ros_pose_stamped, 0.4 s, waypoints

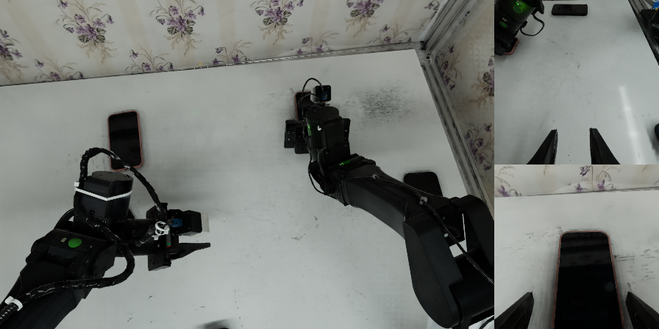R 545 -213 37, 80 -8 -60, -9 -100 0, 92. L 298 53 133, 2 -82 -58, -100 -1 -2, 32. Camera 174 -15 761, 37 -5 -93, -13 -99 0
right_pose: {position: {x: 0.5453, y: -0.2129, z: 0.0367}, orientation: {x: 0.893, y: -0.041, z: 0.447, w: 0.023}}
right_gripper: {position: 0.0918}
left_pose: {position: {x: 0.2984, y: 0.0535, z: 0.1325}, orientation: {x: 0.626, y: -0.630, z: 0.332, w: 0.317}}
left_gripper: {position: 0.0323}

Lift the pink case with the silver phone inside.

right_pose: {position: {x: 0.5666, y: -0.2198, z: 0.0147}, orientation: {x: 0.896, y: -0.038, z: 0.442, w: 0.025}}
right_gripper: {position: 0.0928}
left_pose: {position: {x: 0.2986, y: 0.0527, z: 0.1323}, orientation: {x: 0.625, y: -0.632, z: 0.330, w: 0.317}}
left_gripper: {position: 0.0313}
